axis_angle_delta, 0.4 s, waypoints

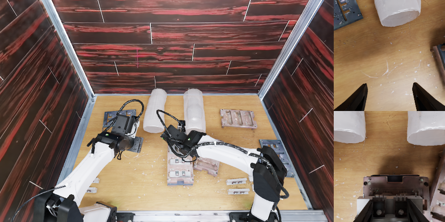R 294 4 124, 50 7 -86, -2 -100 -9, 44. L 297 213 153, 46 -13 -88, -26 -96 1, 61. Camera -111 57 890, 63 0 -78, 0 -100 -1

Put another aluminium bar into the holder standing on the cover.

right position: -0.5 -0.8 -1.3; rotation: -0.84 0.55 -0.01 1.4; gripper: 0.0
left position: 0.0 0.0 0.0; gripper: 6.2
